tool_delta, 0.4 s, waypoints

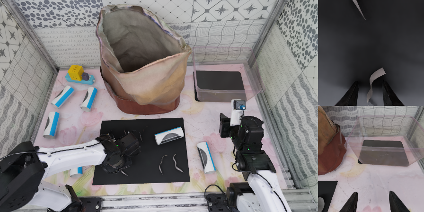R 252 670 383, -3 42 91, 100 0 4, 43. L -189 833 247, -8 99 15, 92 2 39, 36. Camera 850, -2 84 54, 100 3 0

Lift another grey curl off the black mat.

R500500500500500500501 L501501500500500500496
